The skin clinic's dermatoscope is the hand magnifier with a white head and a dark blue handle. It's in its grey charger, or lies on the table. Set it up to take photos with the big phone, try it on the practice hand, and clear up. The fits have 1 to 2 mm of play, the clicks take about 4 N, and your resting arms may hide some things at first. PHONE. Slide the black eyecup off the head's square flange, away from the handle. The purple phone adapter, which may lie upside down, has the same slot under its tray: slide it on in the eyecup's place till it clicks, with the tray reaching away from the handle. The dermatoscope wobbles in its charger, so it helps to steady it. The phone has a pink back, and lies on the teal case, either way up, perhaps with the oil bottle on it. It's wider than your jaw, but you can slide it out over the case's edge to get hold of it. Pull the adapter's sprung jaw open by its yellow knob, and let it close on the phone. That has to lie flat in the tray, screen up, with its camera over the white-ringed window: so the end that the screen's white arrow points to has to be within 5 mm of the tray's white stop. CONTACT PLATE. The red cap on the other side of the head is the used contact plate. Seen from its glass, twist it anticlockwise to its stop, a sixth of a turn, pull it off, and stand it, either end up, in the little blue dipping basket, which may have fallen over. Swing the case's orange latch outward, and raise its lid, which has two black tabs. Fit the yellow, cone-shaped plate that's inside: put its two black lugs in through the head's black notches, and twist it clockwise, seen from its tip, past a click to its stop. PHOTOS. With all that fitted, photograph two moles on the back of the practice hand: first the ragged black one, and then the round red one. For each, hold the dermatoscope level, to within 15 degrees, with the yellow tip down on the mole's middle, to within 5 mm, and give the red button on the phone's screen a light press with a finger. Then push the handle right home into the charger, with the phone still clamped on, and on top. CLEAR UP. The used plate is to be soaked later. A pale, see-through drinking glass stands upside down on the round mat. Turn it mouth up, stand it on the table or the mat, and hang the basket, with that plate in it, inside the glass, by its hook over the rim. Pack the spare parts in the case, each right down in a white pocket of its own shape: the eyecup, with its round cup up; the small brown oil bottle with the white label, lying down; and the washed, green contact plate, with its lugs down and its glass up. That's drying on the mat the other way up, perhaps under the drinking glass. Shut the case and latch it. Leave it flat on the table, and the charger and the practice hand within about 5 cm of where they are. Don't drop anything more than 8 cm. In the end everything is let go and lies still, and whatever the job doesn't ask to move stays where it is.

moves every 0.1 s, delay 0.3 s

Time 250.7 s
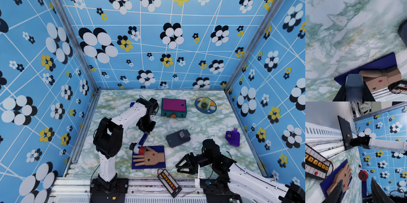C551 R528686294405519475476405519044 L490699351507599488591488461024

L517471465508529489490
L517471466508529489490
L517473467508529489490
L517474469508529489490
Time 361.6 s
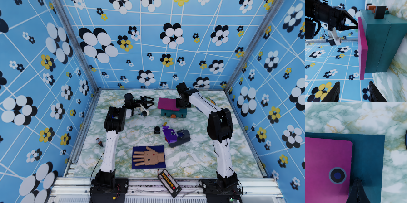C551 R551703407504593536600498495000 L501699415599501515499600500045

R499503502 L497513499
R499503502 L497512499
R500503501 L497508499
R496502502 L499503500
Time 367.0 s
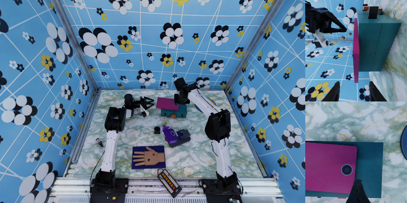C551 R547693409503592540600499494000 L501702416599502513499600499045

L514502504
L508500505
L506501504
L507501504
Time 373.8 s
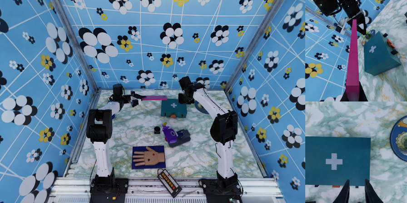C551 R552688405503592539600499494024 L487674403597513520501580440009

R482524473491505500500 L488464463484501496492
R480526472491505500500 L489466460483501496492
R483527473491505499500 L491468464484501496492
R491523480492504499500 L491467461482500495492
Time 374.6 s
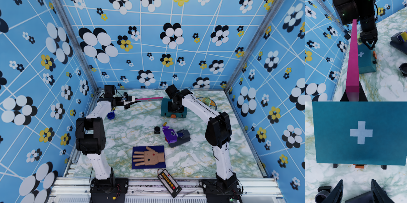C551 R534695390501596530600501495044 L478664388596521521507551414009

R508516496495503497500 L495471452474496495492
R507516496496503497500 L496475453473495495492
R506514497497502498500 L497479454472495495492
R504512498497501498500 L497482456472494495492
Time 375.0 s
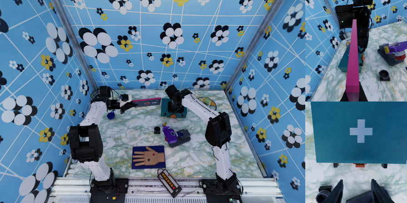C551 R534695390501596529600501493044 L475660378595524519511531406009

R502507501 L498483458472494495492
R500504503 L499483459473493495492
R500502503 L500483460473493495492
R500499503 L501485461473493496492
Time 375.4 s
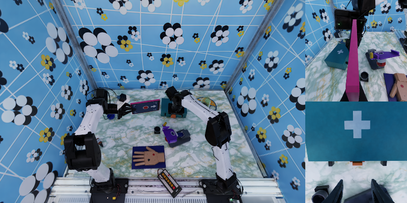C551 R535698388503597526600500491044 L474657366594528518519501402009

R500496503 L501485463473493496492
R500496503 L502487465473493495492
R501497502 L502489465472492495492
L503490466473492495492
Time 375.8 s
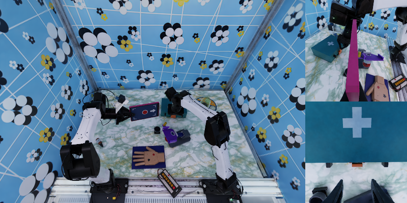C551 R535700388503597524600499491044 L473656356593532517526475407009

L504489467473491496492
L504490469473491496492
L505491470473491496492
L506492471473492495492
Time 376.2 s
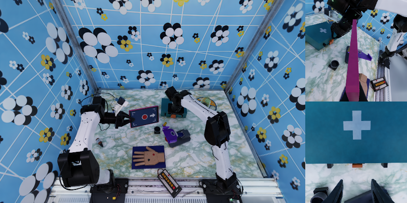C551 R535699388503597525600499491044 L473656349592535516532453418009

L506493472473492495492
L507493473474492495492
L508493473474492496492
L508494474474491496492
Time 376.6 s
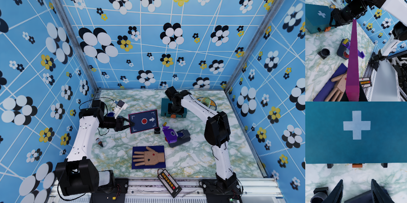C551 R535699388503597525600499491044 L474657342591539515539430440009

L508494475474491496492
L508495477473491496492
L508496479473491496492
L506494483481494496492
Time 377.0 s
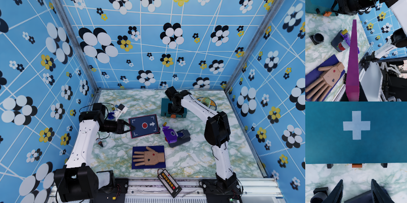C551 R536699388503597525600499491044 L475658336590541513543417464009

L506494484483494496492
L506493485484495496492
L507493484484495496492
L506493484484495497492
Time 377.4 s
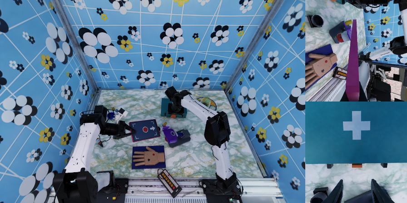C551 R536699388503597525600499491044 L476660332590543511544411489009

L506494484484495497492
L506494483484495497492
L506493485488496496492
L505492488493497496492
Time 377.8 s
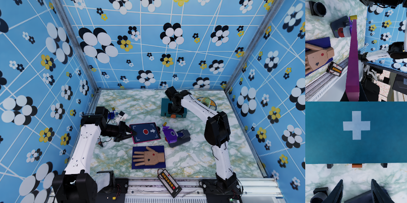C551 R536699388503597525600499491044 L477661330589544509544410507009

L504490491497499497492
L503490493500500497492
L503489494502501497492
L503489494502501497492
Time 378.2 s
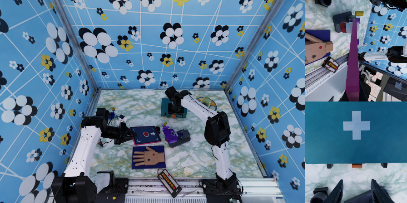C551 R536699388503597525600499491044 L478663328589545507543412520009

L503490494502501497492
L503491495501501497492
L503492497501501497492
L502493499501501497492
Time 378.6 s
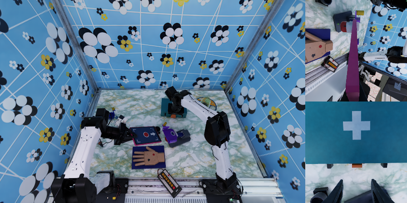C551 R536699388503597525600499491044 L478662327589545507543412521009

L502494501501501497492
L501495501
L501496502
L500498502
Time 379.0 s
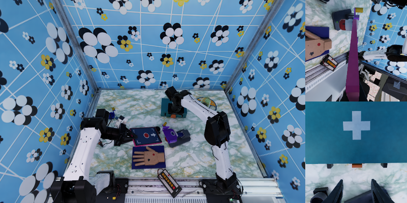C551 R536699388503597525600499491044 L478661326589544507542412521009

hold
hold
hold
hold
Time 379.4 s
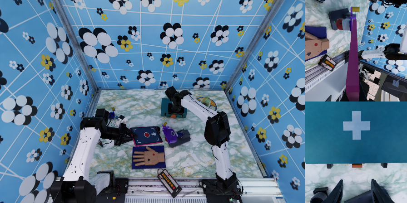C551 R536699388503597525600499491044 L479660326590543507541411520009

hold
hold
R500513503
R501523506501500499500
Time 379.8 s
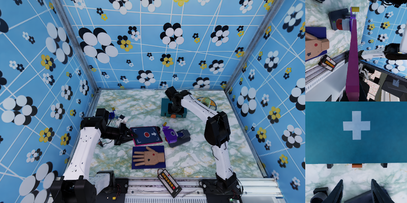C551 R536699389503597525600499491044 L479660326590543506541411519009

R501528507
R502532508
R501531509
R501529508
R501525504
R501519502
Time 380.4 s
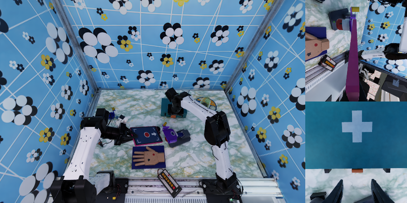C551 R536703390503596527600499491044 L479660326590543506541411519009

R501516501
R502516500
R502516499498500499495
R502516499498500499495
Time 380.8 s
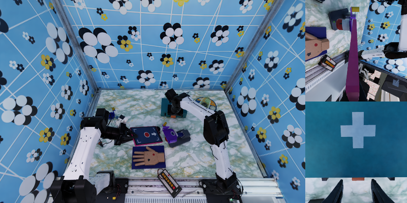C551 R535706391503596528600500491044 L479660326590543506541411519009

R502514499498500499495
R501510500499500499495
R500504500500500500495
R500500500500500500495
